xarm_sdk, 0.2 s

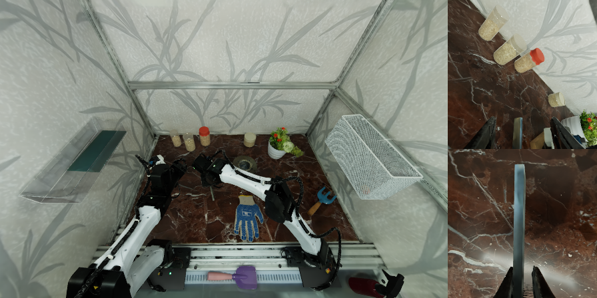R 327 130 75, 32 15 -94, 26 -96 -7, 18. L 353 270 199, 92 -9 -38, 24 -64 73, 55. Camera -50 61 798, 64 0 -77, -1 -100 0
right.set_servo_cartesian([327.3, 130.4, 75.4, -175.8, -20.3, 13.8])
right.set_gripper_position(165)
left.set_servo_cartesian([353.3, 270.1, 199.1, 117.3, -34.5, 68.1])
left.set_gripper_position(494)

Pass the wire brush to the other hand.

right.set_servo_cartesian([348.9, 164.5, 139.5, -169.2, -30.5, 34.2])
right.set_gripper_position(0)
left.set_servo_cartesian([304.4, 226.3, 243.3, 112.2, -9.4, 65.8])
left.set_gripper_position(493)
